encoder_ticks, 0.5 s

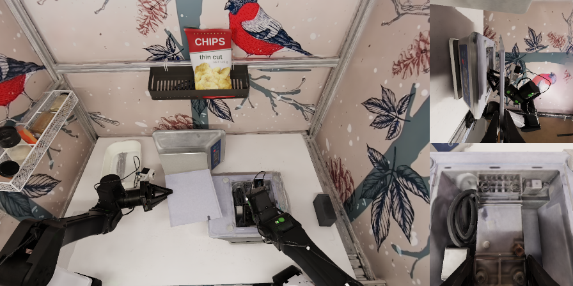R joints 26 53 33 -32 16 19, 255 -236 117, 64 0 -77, 1 -100 0, 57. L joints -14 86 31 45 64 -82, 288 71 189, 20 -98 -9, 3 -9 100, 4. Camera -125 -85 900, 67 -1 -74, -3 -100 -1
2345,2654,2428,1679,2226,2260,57,1884,3026,2395,2565,2772,1115,4

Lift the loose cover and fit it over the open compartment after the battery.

2345,2654,2428,1679,2226,2260,17,2067,2780,2315,2400,2816,1120,0
